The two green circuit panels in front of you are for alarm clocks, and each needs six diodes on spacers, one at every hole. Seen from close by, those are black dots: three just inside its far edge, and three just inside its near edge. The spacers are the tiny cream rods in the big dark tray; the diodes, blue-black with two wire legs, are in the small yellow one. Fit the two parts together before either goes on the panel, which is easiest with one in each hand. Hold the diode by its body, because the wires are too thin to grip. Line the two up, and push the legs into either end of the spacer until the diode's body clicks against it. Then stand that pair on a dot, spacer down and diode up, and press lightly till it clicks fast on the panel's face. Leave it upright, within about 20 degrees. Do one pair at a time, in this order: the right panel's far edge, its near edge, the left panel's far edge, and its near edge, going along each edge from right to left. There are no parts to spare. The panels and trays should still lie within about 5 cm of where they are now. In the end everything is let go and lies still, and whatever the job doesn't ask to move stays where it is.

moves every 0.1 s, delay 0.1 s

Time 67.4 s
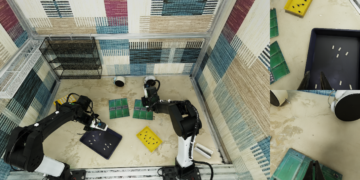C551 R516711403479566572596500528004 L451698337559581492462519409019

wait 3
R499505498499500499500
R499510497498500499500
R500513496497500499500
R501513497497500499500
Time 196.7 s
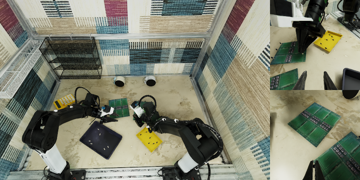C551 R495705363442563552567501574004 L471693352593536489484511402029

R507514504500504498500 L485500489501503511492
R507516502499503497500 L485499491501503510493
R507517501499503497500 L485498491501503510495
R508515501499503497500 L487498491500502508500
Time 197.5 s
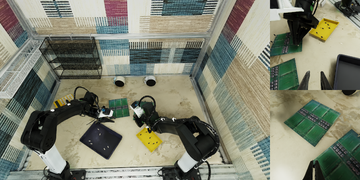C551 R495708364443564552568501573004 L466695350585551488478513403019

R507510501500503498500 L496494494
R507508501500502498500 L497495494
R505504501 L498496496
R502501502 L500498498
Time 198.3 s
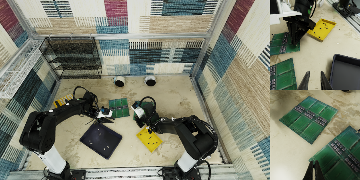C551 R497711364446565553570500571004 L465694348584552486477511403019

R501506498499500498500
R502510497497500498500
R502511497497500497500
R501511497497500498500
R501510498498500498500
R500510498
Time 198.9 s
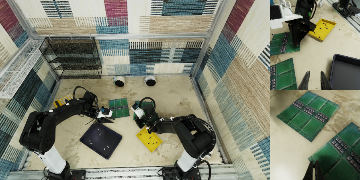C551 R498714364448567552571500571004 L465694348584552486477511403019

R500510498498499498500
R501510497497499498500
R501509496497499498500
R501506497
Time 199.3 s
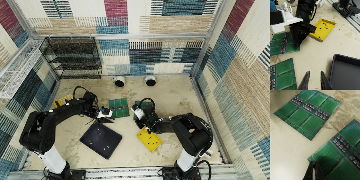C551 R498716364448568551571501571004 L465694348584552486477511403019

R501505497
R501505497
R501505497
R501505497
R501505497
R501505497
R501504497
R501504497
R501504497
R501504497
R501504497
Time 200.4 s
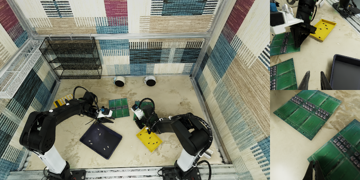C551 R498716364448568551570500571004 L465694349585551486477511403019

R501504497
R501504497
R501504497
R501503497
R501503497
R501504497
R501504497
R501504497
R501504497
R501503497
R501504497
R501504497
R500501499499500500515 L497500500502500503500
R500498500500500500515 L495501500503501507500
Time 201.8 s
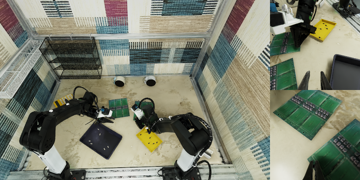C551 R498716364448569550570501571009 L465694349585551486477511403019

R499493502502500501510 L490501500504502510500
R496480508506500504500 L486503499505502514500
R495470509509500506500 L483505497505503516500
R494459511512500507500 L481507495504503517500
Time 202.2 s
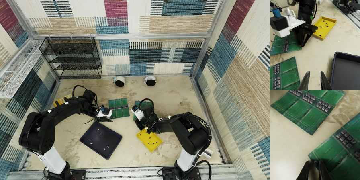C551 R499719362450572548570502571018 L463693349581558487475514404019

R493450512514500509500 L480508496504503517500
R492444514516500510500 L479508495504503517500
R495452509514493505500 L479508495504503517500
R498463503512486498500 L479508495504503517500
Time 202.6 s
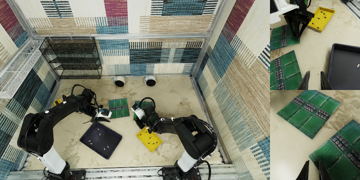C551 R498712363448569551570500572018 L460693349574566488471516406019

R502470496510480493500 L479508496504503517500
R502471493510477491500 L479509496504503518500
R503471489510475490500 L479510496504503518500
R503473487510474490500 L479511496505503518500
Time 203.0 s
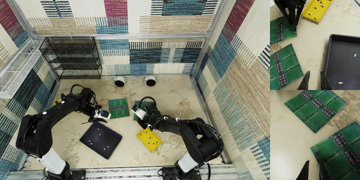C551 R501711359448574542557493582018 L456694349565575490467517407019

R504475486509473489500 L480511496505503518500
R505477485509473489500 L481512496504503517500
R506478485508473489500 L481513495504503517500
R507480485508474489500 L481514495504504518500
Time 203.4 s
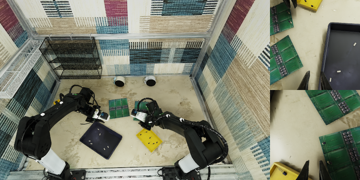C551 R505710352452583528530486594018 L451696350554584494463517409019

R507482486508474489500 L482514494504504518500
R507483486508474489500 L482515493503504518500
R508485486509474488500 L481516492503503518500
R508487487509474488500 L480517492503503518500
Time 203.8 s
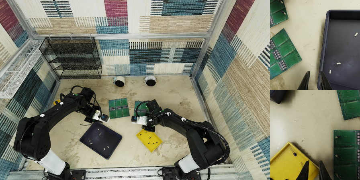C551 R509710346458589516506485599018 L448698350545589498459518411019

R509489489509474487500 L480518491503503519500
R508490490509474487500 L481519493503503519500
R508492491509474487500 L481519495504504518500
R509495490508475487500 L481518496504503518500
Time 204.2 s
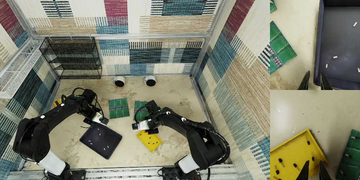C551 R513711339470595507476486596018 L445701349531595500454515412019

R509497491508475486500 L480517497505503518500
R508498493508477487500 L482515497505503517500
R505496498507482491500 L484512497504503514500
R504496500507485492500 L485511498504502513500
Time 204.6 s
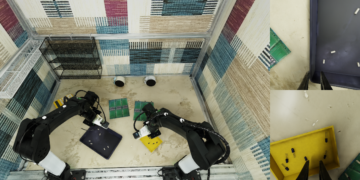C551 R516713333483599502453490588018 L442704348520598503451513414019

R503497501507487493500 L486511498503502512500
R502496501507487494500 L487511497503502512500
R502497501506489495500 L487510496502502511500
R501497503505491496500 L488509496502502510500
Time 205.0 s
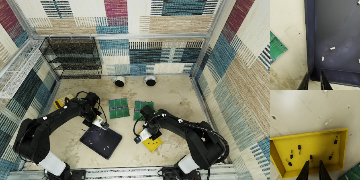C551 R518714331490600502442493581018 L440706349514599506449513415019

R501498502505491496500 L488509496502502510500
R501498500505490495500 L489509496502502510500
R501497501505491496500 L489508496502502510500
R500497502504493497500 L490507497501502509500
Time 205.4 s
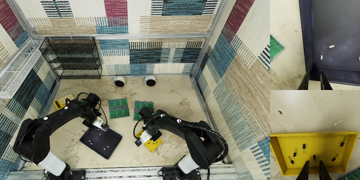C551 R519715330496600502434496575018 L439707349510599508447512416019

R500497504504496499500 L491506497501501508500
R498496504504498500500 L492506496500501507500
R497495505504499502500 L492506496500501506500
R496495505504499502500 L492506496500501505500
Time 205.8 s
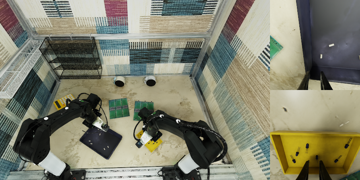C551 R520715330498600502432498574018 L438707349508599508447511416019

R496495505504499502500 L493505496500501505500
R496495505504499502500 L496503498500501503500
R496495505504499502500
R496495505504500502500
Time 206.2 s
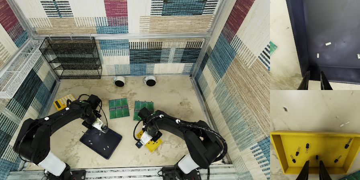C551 R520715330499600503432497573018 L437708348503600509446509417019

R497496504503500502500
R498498502
hold
hold
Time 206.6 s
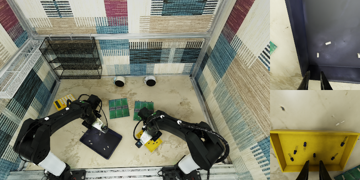C551 R519714331497600505432494573018 L437709348503600509445509417019

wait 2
R501505499498500499500 L500509498497500501500
R501508499497500498500 L501516498495500501500
R501509498497500498500 L500517498494500502500
R501512498496500498500 L500521498494500502500
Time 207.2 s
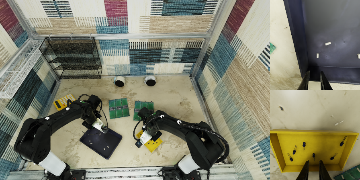C551 R519714331497600505432495573018 L436711348502600507445507417019

R501512498496500498500 L501519498494500502500
R501513498496500497500 L501517499495500501500
R501512498496500497500 L501516498495499501500
R501512498496500498500 L501515499496499501500
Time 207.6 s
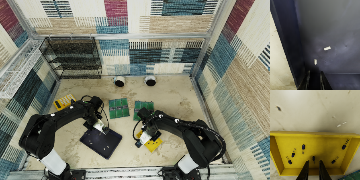C551 R519717331499600503431497573018 L436715348501600503445503416019

R501509498497500498500 L501512498496500501500
R501509498497500498500 L500513498496500501500
R501510498497500498500 L500513499496499501500
R501510498497500498500 L501513499496499501500
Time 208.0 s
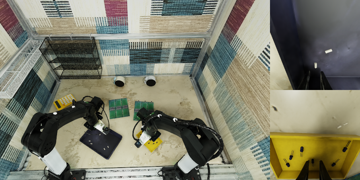C551 R518718331499600503431497573018 L436716348500600502445501416019

R501509498497500498500 L501511499497500501500
R502507498497500498500 L501508499
R502507497497500498500 L500506499
R502506497497500499500 L500506498
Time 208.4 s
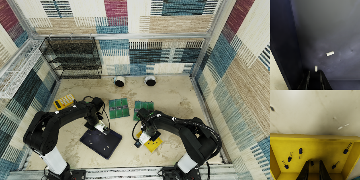C551 R518719331499600503431498573018 L437718348500600501445501416019

R502506497497500499500 L500506497
R501505498 L500505498
R501503498 L500503498
R500501498
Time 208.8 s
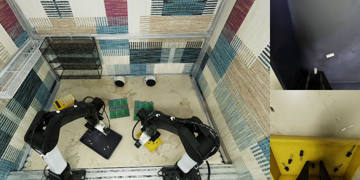C551 R519720331501600501431500573018 L436719348499600499445499416019

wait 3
L501499500500500499500
L501501499
L501503499498500499500
R500500499499500500495 L501502499499500499495
R500500499500500500495 L501502499499500499495
R500500499499500500493 L500501499499500500493
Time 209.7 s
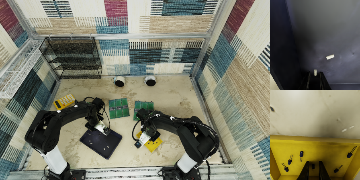C551 R518720331500600500431500572014 L437720348499600499445499416015

R501500499500501499494 L500501498499500500494
R501500499500501499495 L500501498499500500495
R501500500500501499495 L500501498499500500495
R502500500500501499495 L500501498499500500495
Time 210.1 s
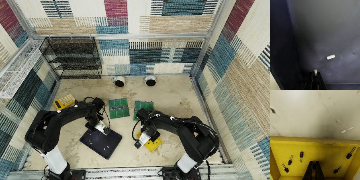C551 R518720331500600500431500572003 L437720348499600499445499416003

L500501498
L499501498
L500501498
R501500500500500499506 L500501498
R501492500500501501500 L500493498498499498506
R501483500499502504500 L500485498497499496500
R499475500496505511500 L501475498495497489500
R494466504496507519500 L502467501495496482500
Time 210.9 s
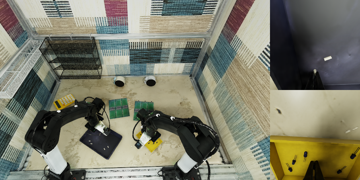C551 R520719329500600496433502574003 L437719346502600494446496416003

R487463508496508525500 L506461505496494477500
R482463507495507527500 L512458505497494475500
R478466507494506528500 L521460504497495474500
R475466508494506529500 L527462503496496473500
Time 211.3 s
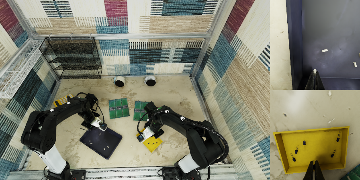C551 R519711331481598493442495581003 L437712347520597488452499412003

R473466510494506530500 L530466503496495473500
R471465512495506531500 L532469504496495473500
R470465513496506531500 L534474505495494473500
R470466514495506531500 L534477506495493473500
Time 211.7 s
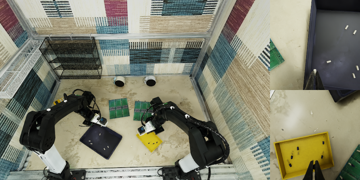C551 R513703334454588487454489588003 L446705346546587483457505410003

R469466515495507531500 L535480508494492472500
R469466518495509531500 L535481510495491472500
R470466519495509531500 L535482510495491472500
R470466520496510531500 L535484509494491472500
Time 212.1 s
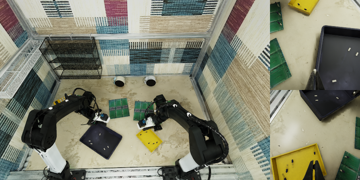C551 R508697336435575486464487592003 L454702346564574480464506407003

R471466520495510531500 L535484509494491472500
R472467519495510531500 L536483510495491472500
R473467519495510531500 L536481511495492471500
R474466519495510531500 L537480512496492471500
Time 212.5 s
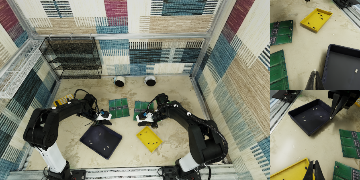C551 R500691340416553490480488597003 L463701346583553481476503403003

R473464521496510532500 L536478513496492471500
R473460521498509532500 L535477513497492471500
R471459521501508532500 L534473515498493471500
R472458519504507530500 L531470517501493472500
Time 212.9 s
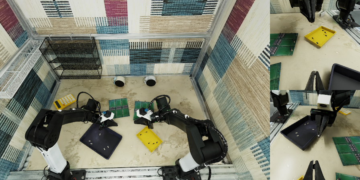C551 R494689344405532497497498600003 L472702345594531485486496401003

R475461517505506527500 L527469518503494475500
R478471513505505524500 L524468515504495477500
R482476509505504521500 L522467511505496479500
R485476507507504519500 L519466509506497481500
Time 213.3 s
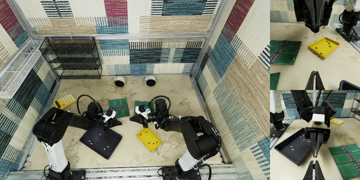C551 R489687347402517501502503600003 L478702348598518489490492401003

R488475507509505517500 L516466508507497483500
R492473507511505514500 L510467508509497487500
R494476506511504511500 L508470508509496490500
R494481505511504509500 L508474507509496492500
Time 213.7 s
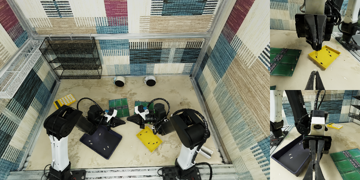C551 R485686348400506504504505600003 L482698348599506489490491401003

R495486504510503507500 L508480507508496493500
R496488503509503506500 L506484507507496495500
R498486503508503505500 L503486509507495496500
R499486503508502504500 L502485509507495496500
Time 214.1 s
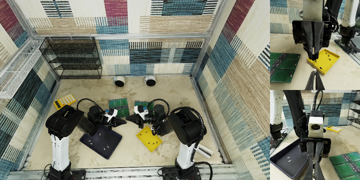C551 R484686348400503505505504600003 L484696347599503489489491401003

R500487502508502504500 L502485509508496496500
R500487502508502504500 L502486508508496496500
R500488502507502503500 L501487507507497497500
R500491501506501503500 L501489506505498497500
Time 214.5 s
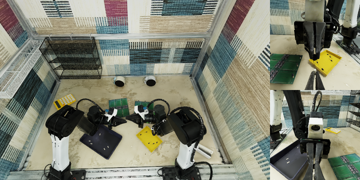C551 R484685349400501506506501600003 L484695348600502491491495401003

R500493500504501502500 L501492504504499498500
R500495500503500501500 L501493503503499498500
L500496502
L500498501
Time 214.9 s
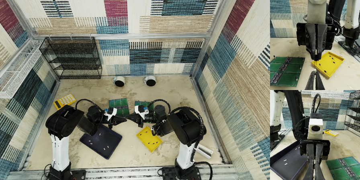C551 R484683349400500507507498600003 L484693349600500493493498400003

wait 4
R500504501499500500500
R500507501498500499500
R500508502
R500511502497500499500
R500514502496500498500
R500516502496500498500
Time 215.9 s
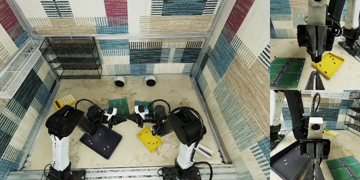C551 R484684349400500507507498600003 L484693349600500493493498400003

R500513502496500498500
R500514502496500498500
R500514502496500498500
R500514501496500498500
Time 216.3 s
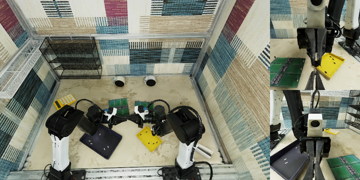C551 R484685349400501507507500600003 L484693349600500493493498400003

R500512501497500498500
R500510501497500499500
R500510501
R500510501497500499500
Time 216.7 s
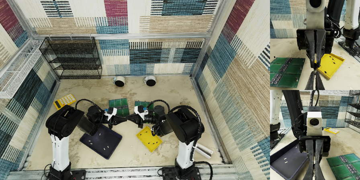C551 R483687349400501507507501600003 L484693349600500493493498400003

R500508501
R500504500
R500503500
R500503500
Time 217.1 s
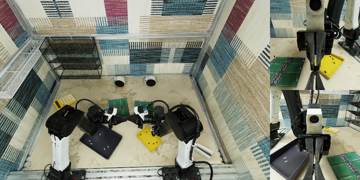C551 R483688349400502507507501600003 L484693349600500493493497400003

R500503500
R500503500
R500503500
R500503500
